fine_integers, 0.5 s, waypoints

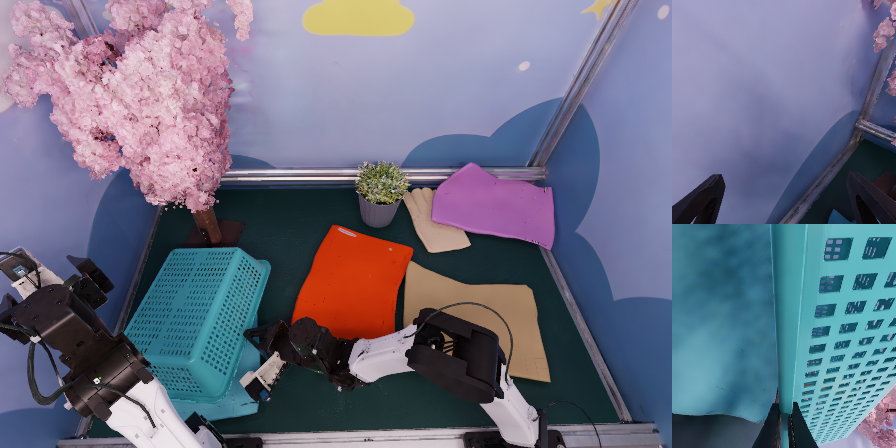R 218 242 89, 38 88 -28, 10 26 96, 8. L 197 521 361, 67 73 -12, 74 -68 0, 91. Camera -125 78 885, 64 -3 -77, -3 -100 2
21784,24163,8877,4547,22826,17119,779,19702,52069,36134,-18535,-8146,-16368,9070

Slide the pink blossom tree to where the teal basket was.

20965,24596,5115,4643,23065,16990,0,19705,52068,36143,-18533,-8140,-16371,9080
